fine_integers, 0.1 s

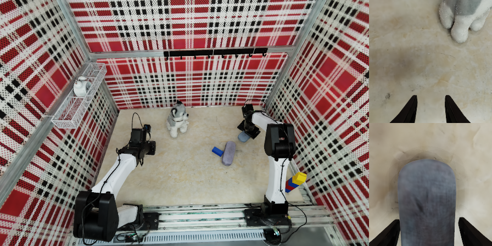R 483 -352 27, 22 -26 -94, -77 -63 0, 74. L 338 258 143, 64 -10 -76, -14 -99 0, 38. Camera -135 68 881, 65 0 -76, -3 -100 -2
48263,-35232,2704,26732,-12633,4695,7372,33796,25756,14257,28921,-2043,10622,3803

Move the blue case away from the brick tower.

48355,-35109,2282,26820,-12650,4550,3354,33797,25757,14252,28913,-2040,10641,3857
